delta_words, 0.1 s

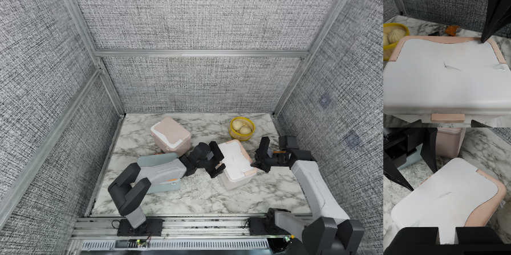R 300 732 359, -66 66 35, 46 0 89, 0. L 134 783 380, 81 51 29, 34 -1 -94, 74. Camera 900, 0 77 63, 100 0 0

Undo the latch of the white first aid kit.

R right 7 down 16 near 5 tipnear 3 cw 1 tipright 2 L right 1 tipaway 0
